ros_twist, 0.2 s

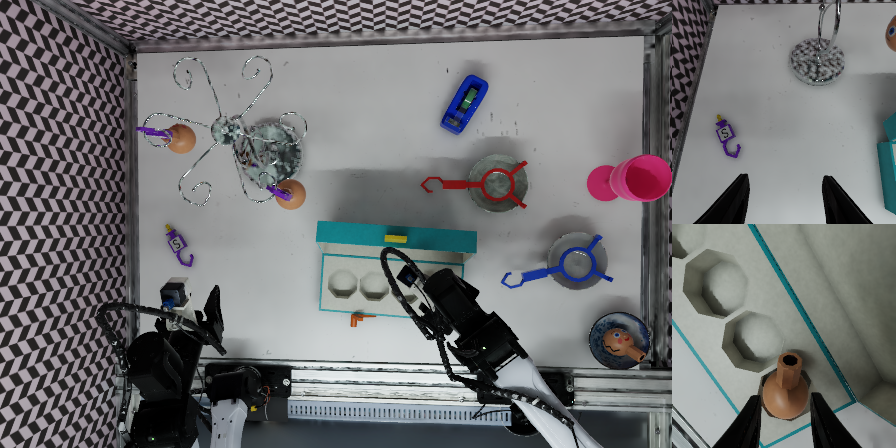R 224 -101 103, 17 28 -95, 82 -57 -1, 34. L 234 327 221, 71 0 -71, 0 -100 0, 48. Camera 377 -4 1071, -2 10 -99, -1 -100 -10

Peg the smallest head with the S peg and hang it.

right_twist: {linear: {x: -0.001, y: -0.002, z: -0.002}, angular: {x: 0.01, y: 0.01, z: 0.01}}
right_gripper: {position: 0.034}
left_twist: {linear: {x: 0.000, y: 0.000, z: 0.000}, angular: {x: 0.00, y: 0.00, z: 0.00}}
left_gripper: {position: 0.049}
